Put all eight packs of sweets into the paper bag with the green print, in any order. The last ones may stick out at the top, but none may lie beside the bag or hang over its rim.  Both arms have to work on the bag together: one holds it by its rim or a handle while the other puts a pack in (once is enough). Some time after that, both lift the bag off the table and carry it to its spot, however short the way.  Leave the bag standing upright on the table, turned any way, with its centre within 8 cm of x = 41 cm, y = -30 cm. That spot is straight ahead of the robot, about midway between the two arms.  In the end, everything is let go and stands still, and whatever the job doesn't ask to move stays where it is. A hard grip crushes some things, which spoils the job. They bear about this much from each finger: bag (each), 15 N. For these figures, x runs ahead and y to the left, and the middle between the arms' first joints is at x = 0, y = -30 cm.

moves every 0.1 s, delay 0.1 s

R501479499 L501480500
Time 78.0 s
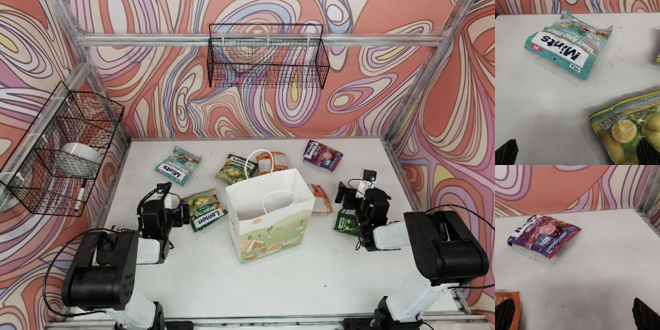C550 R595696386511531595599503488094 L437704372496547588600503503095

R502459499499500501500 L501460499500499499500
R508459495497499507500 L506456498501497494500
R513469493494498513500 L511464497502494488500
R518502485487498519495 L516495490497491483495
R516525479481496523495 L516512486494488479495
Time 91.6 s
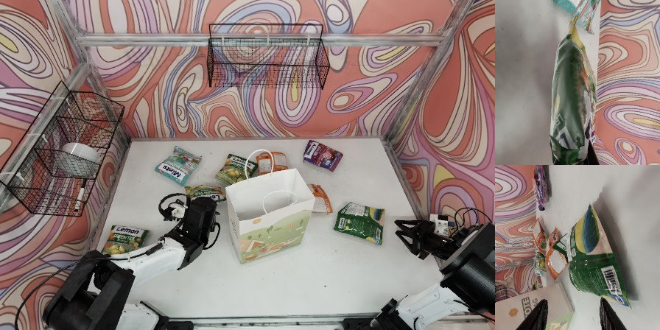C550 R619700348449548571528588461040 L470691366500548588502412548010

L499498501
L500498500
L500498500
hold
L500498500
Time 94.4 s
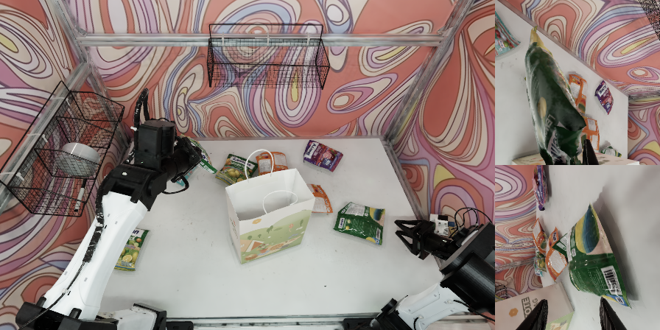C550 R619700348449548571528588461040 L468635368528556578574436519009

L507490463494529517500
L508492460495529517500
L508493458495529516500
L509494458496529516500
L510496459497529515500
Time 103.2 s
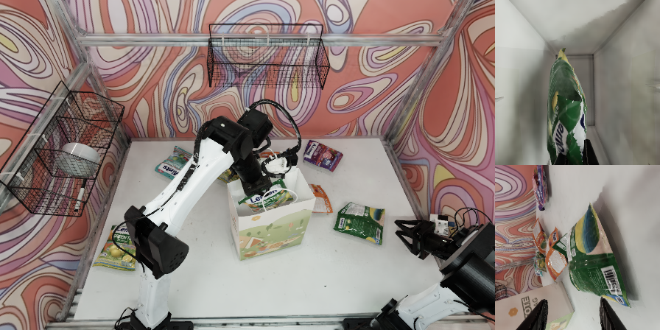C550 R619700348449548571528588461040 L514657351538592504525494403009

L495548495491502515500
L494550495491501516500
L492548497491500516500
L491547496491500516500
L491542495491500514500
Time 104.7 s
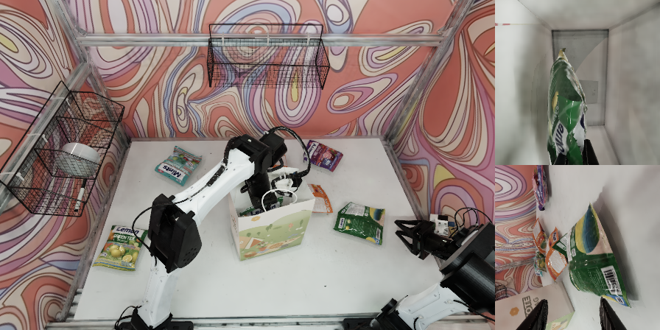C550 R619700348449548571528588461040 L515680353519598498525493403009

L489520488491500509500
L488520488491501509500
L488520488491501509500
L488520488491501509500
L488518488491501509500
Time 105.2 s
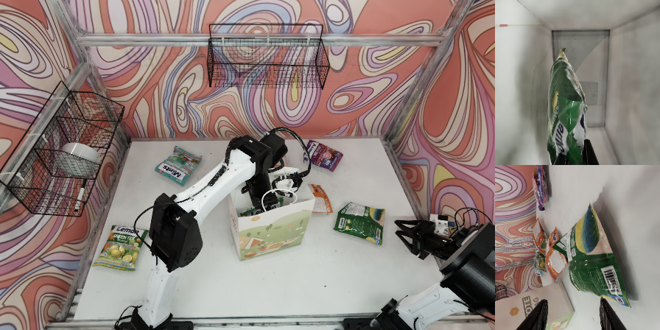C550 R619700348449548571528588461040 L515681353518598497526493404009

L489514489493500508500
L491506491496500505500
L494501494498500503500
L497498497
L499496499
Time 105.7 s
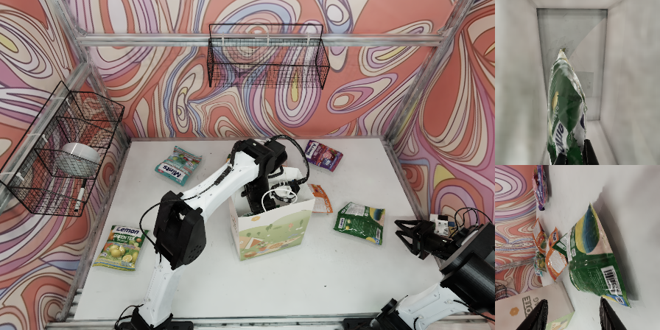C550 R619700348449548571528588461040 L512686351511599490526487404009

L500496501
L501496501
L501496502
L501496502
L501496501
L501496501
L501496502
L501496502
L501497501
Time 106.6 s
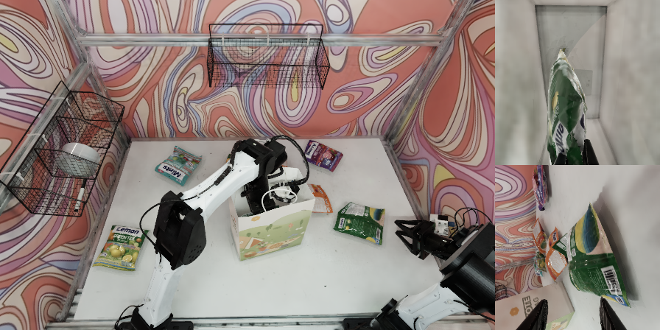C550 R619700348449548571528588461040 L512686350511599490526488404009

hold
hold
hold
R497501504496496495500 L499500502500500500508
R494502508493492490500 L498501505500500500508
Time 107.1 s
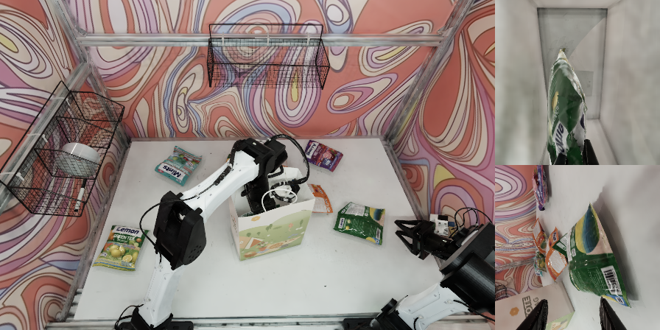C550 R619700348449548571528587461040 L512685351511599490526488404011

R491502512490488485500 L498502507500500500515
R494501514489488482500 L497504509499500500511
R496501513488488481500 L497491506501500499506
R496502511487488480500 L497479505502500497500
R498502509487490481500 L500469499502500493500
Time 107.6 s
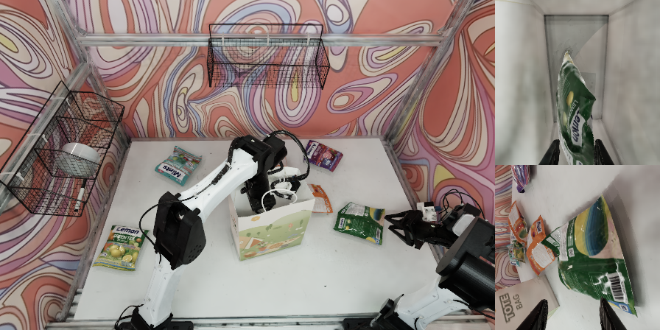C550 R613701353448564557548577458040 L513682352513599493526490404027

R498503506488491483500 L501462493502501489500
R500504504489493485500 L501462488501501487500
R500504504489493486500 L501457490502501485500
R500503505490493486500 L500455494503501485500
R500503506490492486500 L500457497503501485500
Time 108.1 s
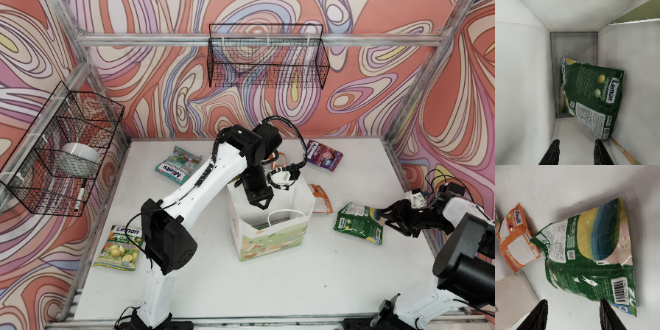C550 R610700356454578542567561458040 L513667350525597499525492403027

R499504505490492486500 L498457496504501486500
R499504505490492485500 L497457493505500487500
R499504504490493485500 L497458492506500487500
R498503505489491484500 L487471503505493488500
R498502507489491482500 L477484515502485490500
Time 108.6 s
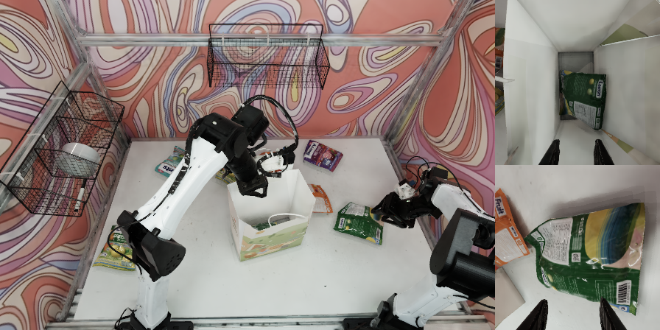C550 R607700358463588529580546461040 L510649348540591508525497403027

R501502505491494485500 L482496518500486493500
R501502503491493484500 L483501526500483493500
R501502503489493483500 L482503530501481492500
R497501506488491480500 L477503533501477490500
R495500507488490479500 L473499538503475489500
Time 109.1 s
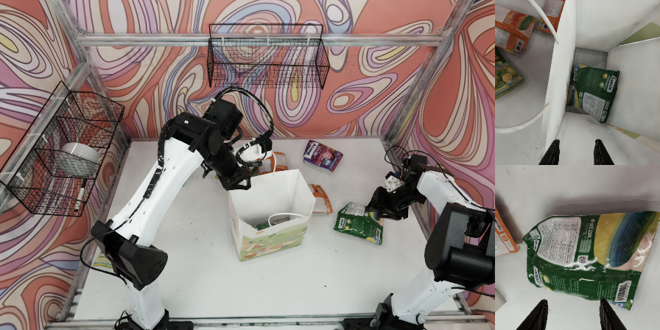C550 R603700361476596516591527469040 L498647353542589516545495411027

R497500504488490478500 L478498540504475488508
R499499502488491477500 L482501541504475488508
R504500500491495483500 L485505543504475488509
R507500498493498488500 L486507544504474488505
R511501497496501492500 L488508546505474487500
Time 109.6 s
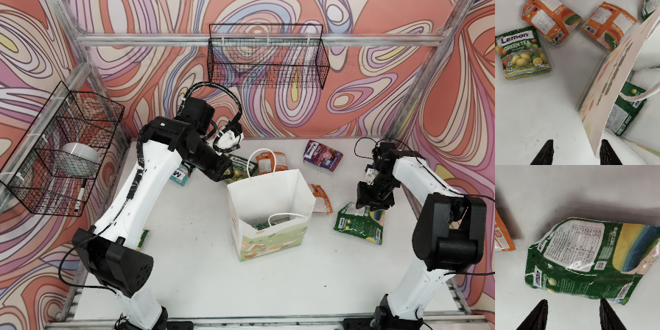C550 R597700364495600503598506483040 L487649364542586531571491430038

R510501500497502494500 L489509547505473487500
R509501502498502495500 L491511548505473487500
R508501502498502496500 L492512548505473487500
R506500502499502497500 L495515548505473486500
R503500501 L496519547505473485500
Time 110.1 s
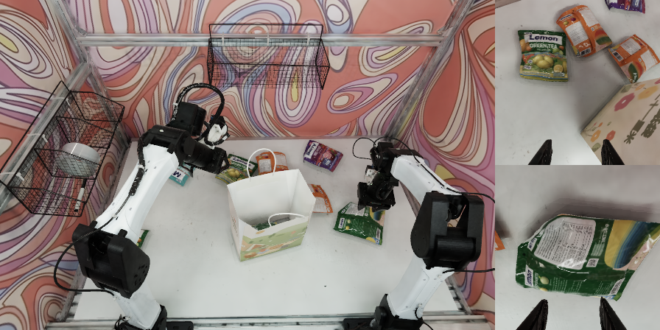C550 R599700363500600500598500482040 L482656376540581543588481456039

L498522546504473484500
L499524546504473484500
L501525545504473483500
L502529544503474482500
L503535540501475481500
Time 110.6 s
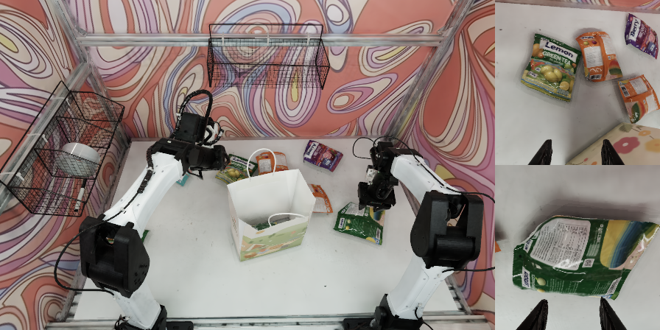C550 R600700363501600500598499481040 L482664385537575554592465485039

L504536537501476480500
L505534532501477479500
L505532529502477478500
L504531526503478478500
L503531523503478477500
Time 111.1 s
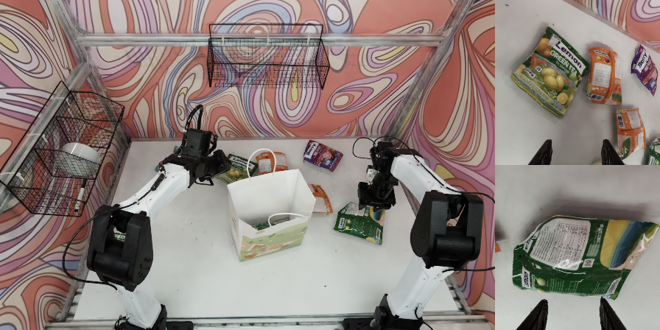C550 R600700363501600500598499481040 L483679391537571560583446513039

L503530520503479477500
L503529517503480476500
L503527515503481475500
L503527512503481475500
L503516512504486481500
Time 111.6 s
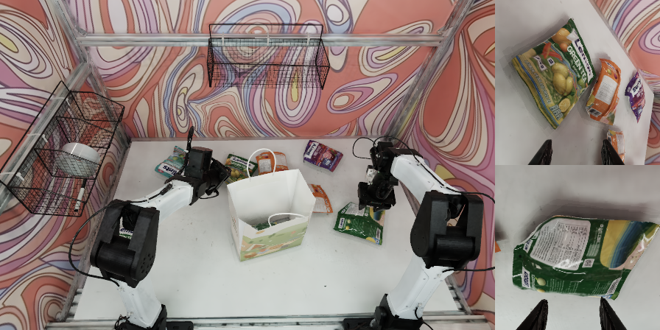C550 R600700363501600500598499481040 L483692392538564567562429534039

L503514511504488482500
L502511510505489483500
L501515507504489484500
L501515505503492489500
L501511506504493490500
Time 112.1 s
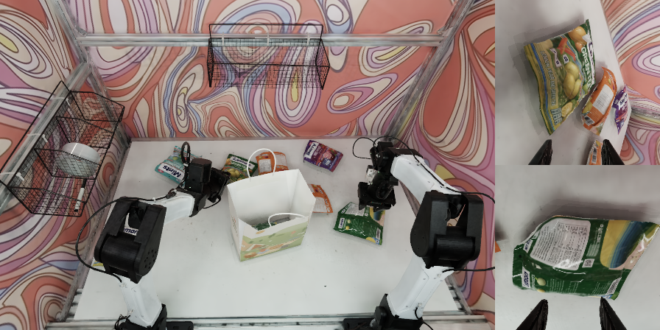C550 R600700363501600500598499481040 L483698392539558571541420543039

L502508506505494491500
L501510505504494491500
L500514503503494491500
L500514503502494491500
L500513502502494492500
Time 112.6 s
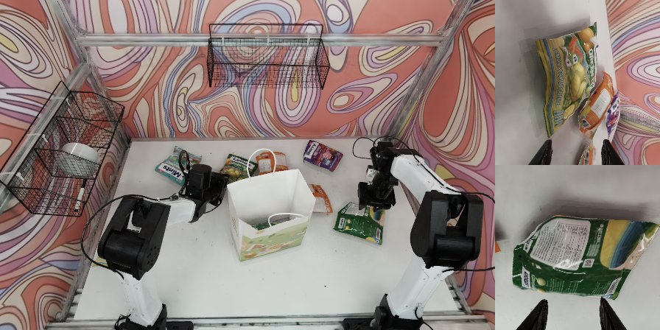C550 R600700363501600500598499481040 L483701392539554574530416545039

L500509503503495494500
L500507504504497496500
L500506504504498497500
L500506504503499498500
L499507503503499499500
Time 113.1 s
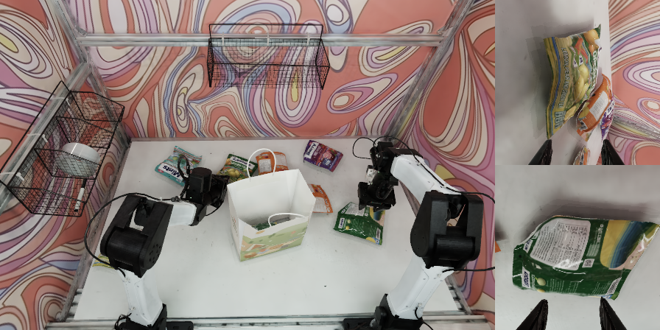C550 R600700363501600500598499481040 L483702392539552576523414546039

L499507503
L499506502
L500501503
L500495503503499499500
L500495503
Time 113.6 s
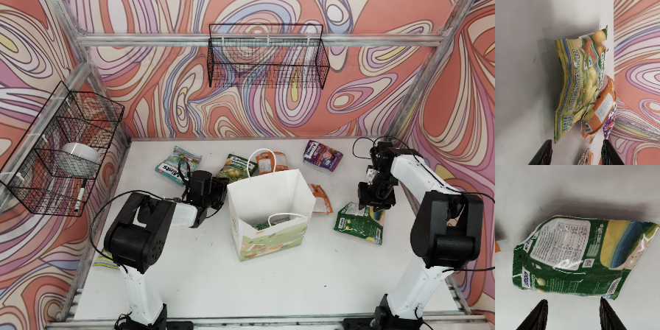C550 R600700363501600500598499481040 L483705392539551577522414546039

L500498501
hold
hold
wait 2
L499514501
L497527503
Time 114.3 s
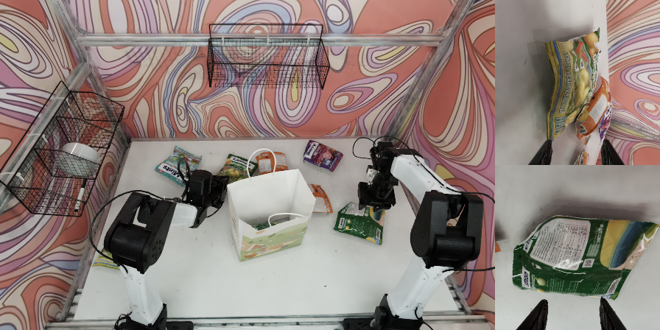C550 R600700363501600500598499481040 L483704393539549578522413544039

L497534505
L498532506
L501517509
L502506512504501499500
L503504513
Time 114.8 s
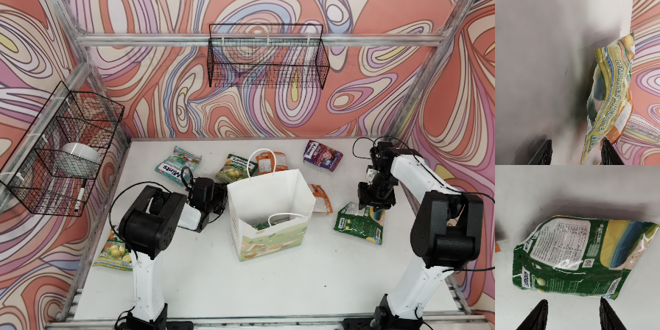C550 R600700363501600500598499481040 L483716394539551577522414546039

L504506514
L505507514499501501495
L506508513498501501495
L506508513498501501494
L505508513497500501494
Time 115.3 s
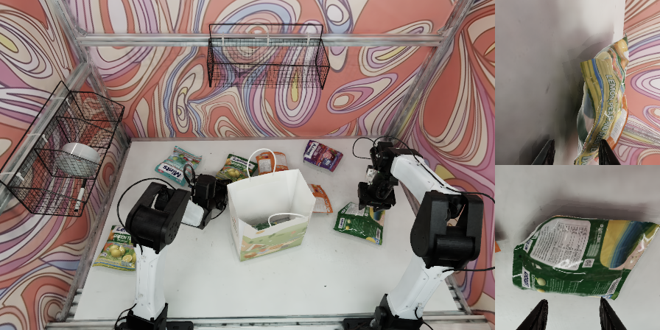C550 R600700363501600500598499481040 L485716399539547579521412543034

L505508513497500501494
L506507513497500501494
L507506512497501501494
L507505511497501501494
L506503509497500501494
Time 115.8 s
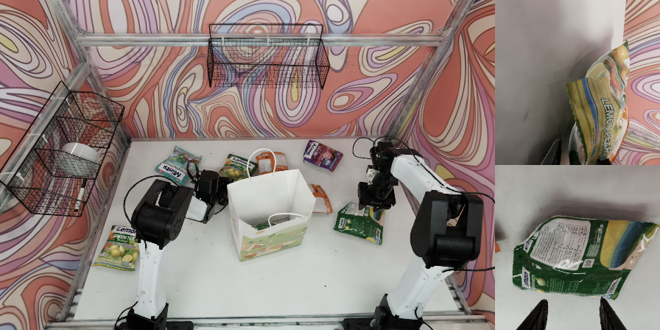C550 R600700363501600500598499481040 L486717404539548579521412543023

L506501508497500501494
L505501508498500501495
L505499509
L504500508
L503501506
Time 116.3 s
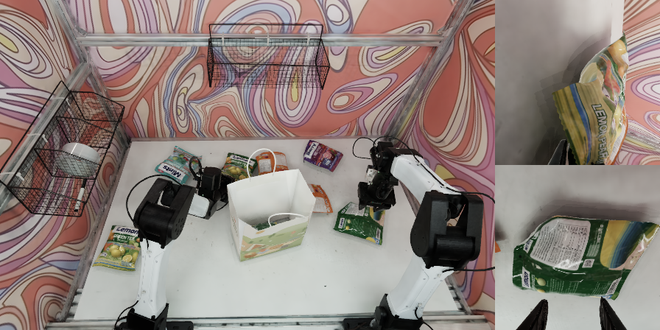C550 R600700363501600500598499481040 L488717407539548578522412543016

L502501504
L502500503
L502500503
L502500503
L501500503
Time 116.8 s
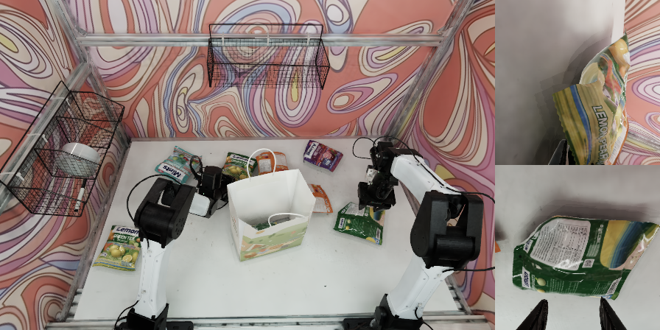C550 R600700363501600500598499481040 L488717408539549578522413544016

L501500502
hold
L500500501500500500493
L500500500500500500493
hold
